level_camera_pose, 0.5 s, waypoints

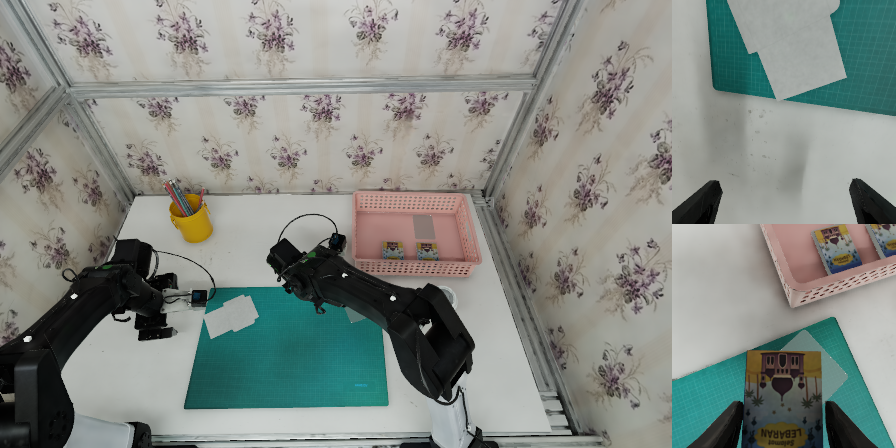R -9 770 460, 26 83 49, 92 -6 -38, 56. L -381 797 405, 11 96 25, 11 23 -97, 86. Camera 881, 0 76 64, 100 0 0
R498693365526583549592494462056 L405699351511596525511523403086

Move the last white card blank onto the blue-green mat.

R535686397509583554598501482052 L424705351501600498550498414087
